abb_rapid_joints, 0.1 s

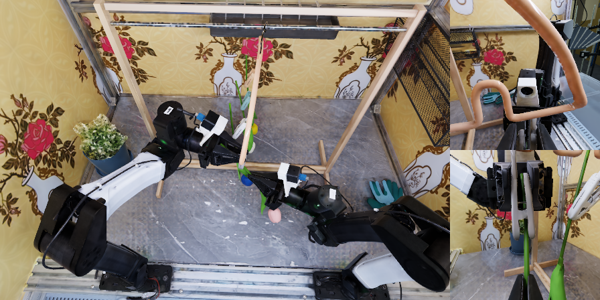R joints 39 86 15 86 -29 7, 224 -19 231, 36 91 21, 93 -37 2, 4. L joints -25 85 55 33 83 -2, 231 15 321, -32 -95 0, -95 32 -3, 19. Camera -110 37 836, 57 3 -82, 4 -100 -1
T_ROB_R: MoveAbsJ [38.9,86.3,15.4,85.6,-29.4,7.3], vmax, fine, tool0;
T_ROB_R: g_MoveTo 4.0;
T_ROB_L: MoveAbsJ [-24.7,85.0,54.6,33.4,83.4,-2.0], vmax, fine, tool0;
T_ROB_L: g_MoveTo 18.5;

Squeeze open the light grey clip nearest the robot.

T_ROB_R: MoveAbsJ [39.6,87.5,16.8,87.0,-28.8,8.6], vmax, fine, tool0;
T_ROB_R: g_MoveTo 0.0;
T_ROB_L: MoveAbsJ [-25.3,85.0,54.2,32.8,84.4,-2.0], vmax, fine, tool0;
T_ROB_L: g_MoveTo 15.7;
